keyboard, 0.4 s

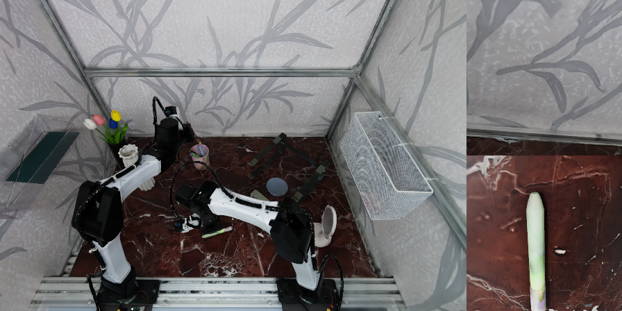R -82 775 315, -1 100 10, -27 -9 96, 43. L -189 622 671, 18 29 94, 95 -30 -9, 7. Camera 885, 0 77 64, 100 0 0

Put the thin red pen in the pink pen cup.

R> a23 f48 w4 k1 L> d1 f45 w5 x7
